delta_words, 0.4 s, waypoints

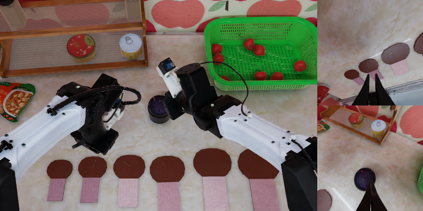R 26 729 427, -43 69 58, 81 1 59, 0. L -160 762 286, -2 100 -2, 87 1 -49, 12. Camera 848, 0 88 48, 100 0 0

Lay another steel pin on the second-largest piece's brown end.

R right 71 down 21 near 89 tipnear 24 cw 1 tipright 18 close 1 L right 103 up 34 away 84 tipaway 30 cw 4 tipright 18 open 1
